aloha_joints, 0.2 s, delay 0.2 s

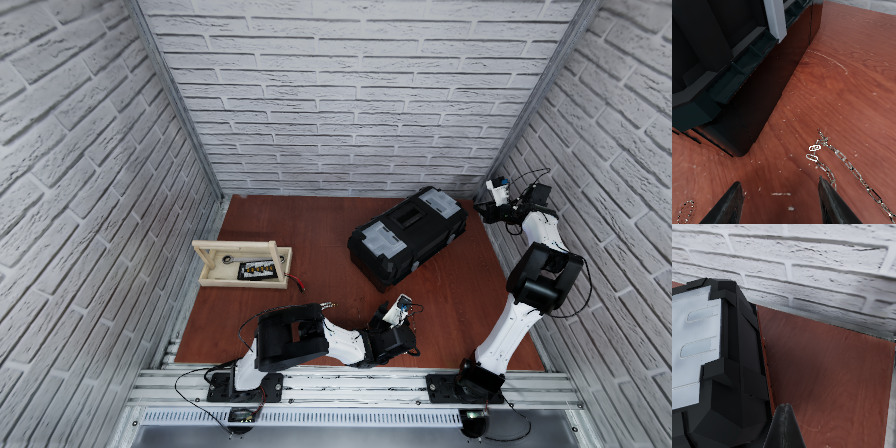R joints -27 124 107 -34 -46 -32, 539 -450 180, 73 42 -54, 42 -90 -13, 0. L joints -78 116 57 22 -47 -19, 207 -128 62, 82 -40 -42, -49 -86 -15, 51. Camera -119 65 891, 63 -1 -78, 0 -100 1
[-1.369, 2.033, 1.000, 0.388, -0.815, -0.331, 0.55, -0.467, 2.158, 1.876, -0.591, -0.796, -0.552, 0.00]

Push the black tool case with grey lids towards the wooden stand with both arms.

[-1.343, 2.053, 1.029, 0.395, -0.792, -0.309, 0.54, -0.478, 2.325, 1.874, -0.505, -0.976, -0.597, 0.00]
